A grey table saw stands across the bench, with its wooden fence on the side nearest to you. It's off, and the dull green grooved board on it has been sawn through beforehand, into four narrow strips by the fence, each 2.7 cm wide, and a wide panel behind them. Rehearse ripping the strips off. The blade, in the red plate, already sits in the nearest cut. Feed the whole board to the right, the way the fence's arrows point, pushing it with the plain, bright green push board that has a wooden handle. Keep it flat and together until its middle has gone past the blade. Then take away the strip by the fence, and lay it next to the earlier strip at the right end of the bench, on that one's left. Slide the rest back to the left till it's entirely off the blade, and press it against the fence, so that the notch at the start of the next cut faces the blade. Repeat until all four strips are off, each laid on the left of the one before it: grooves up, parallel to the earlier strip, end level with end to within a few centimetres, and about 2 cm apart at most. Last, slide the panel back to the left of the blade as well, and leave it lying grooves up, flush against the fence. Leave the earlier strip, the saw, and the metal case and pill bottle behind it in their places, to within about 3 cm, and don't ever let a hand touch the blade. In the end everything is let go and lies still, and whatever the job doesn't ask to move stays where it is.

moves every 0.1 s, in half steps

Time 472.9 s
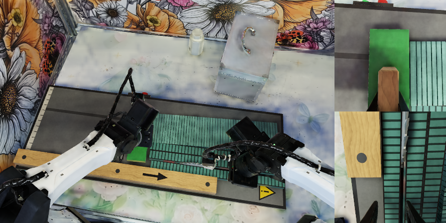C564 R542707297477597504515500599037 L475707332506589546599499489020

L482518499507498503490
L484520499
L485520497
L486518499
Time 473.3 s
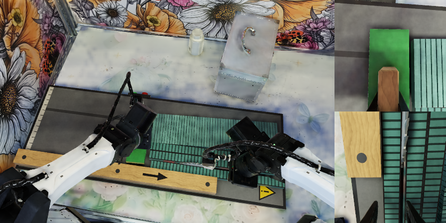C564 R542707297477597504515500599037 L475709331507588547599498489020

L486512499
L488508502
L488508500
L486508501
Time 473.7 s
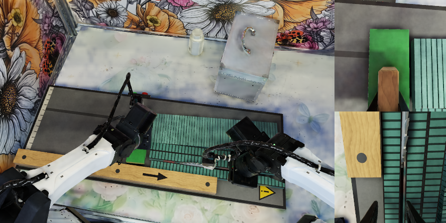C564 R542707297477597504515500599037 L475709331507588547599498489020

L486508499
L488506500501498506490
L490504502
L492500503
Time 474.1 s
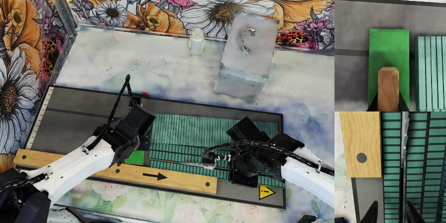C564 R542707297477597504515500599037 L474710331506588548599499489020

L494500503
hold
hold
hold
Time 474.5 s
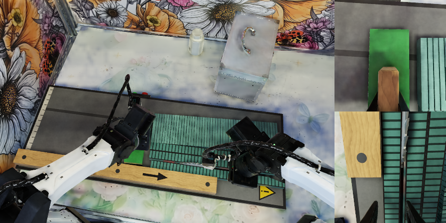C564 R542707297477597504515500599037 L473710331505587548599500490020

hold
L506502501498504500490
L513502504500508500490
L518502507500510500490
L522502508500512498490
L519504507498510498490
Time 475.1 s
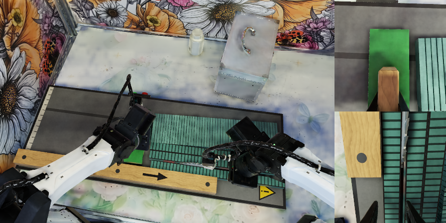C564 R542707297477597504515500599037 L473710332505587549599502487020

L519504505498506498490
L517502503497504496490
L517500503497504496490
L517500505499504496490
L517500505499504496490
